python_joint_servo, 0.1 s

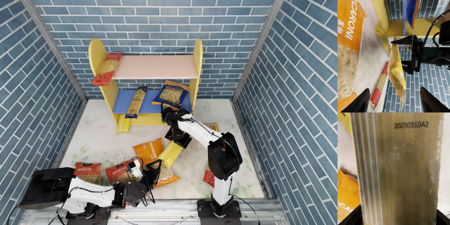R joints 34 106 88 -70 6 67, 299 -123 118, 7 -7 -100, -56 -83 2, 79. L joints -85 85 24 44 -51 -103, 158 -21 147, 82 -53 -19, 15 -12 98, 73. Camera -123 -65 881, 64 -1 -77, -1 -100 0
right.servo_j([0.594, 1.854, 1.531, -1.218, 0.101, 1.170])
right.gripper.move(0.079)
left.servo_j([-1.487, 1.490, 0.413, 0.767, -0.887, -1.798])
left.gripper.move(0.073)

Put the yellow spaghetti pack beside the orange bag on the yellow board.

right.servo_j([0.596, 1.847, 1.525, -1.212, 0.105, 1.168])
right.gripper.move(0.038)
left.servo_j([-1.464, 1.507, 0.421, 0.806, -0.850, -1.780])
left.gripper.move(0.075)
